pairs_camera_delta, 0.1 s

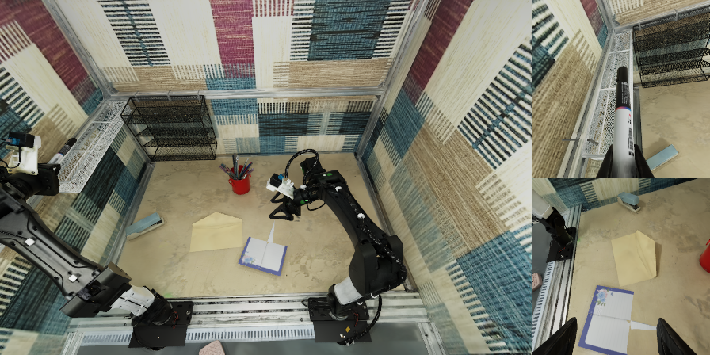R 26 103 773, -82 39 43, 11 -62 78, 69. L -566 -26 596, -19 -43 88, 97 9 25, 15. Camera 906, -2 -63 -78

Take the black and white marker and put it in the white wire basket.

R: position x=+18 y=+3 z=-5 rotation rx=+11.8 ry=-7.2 rz=-9.9 grip=+1 | L: position x=-41 y=+17 z=+26 rotation rx=-4.5 ry=+3.5 rz=-2.6 grip=-15
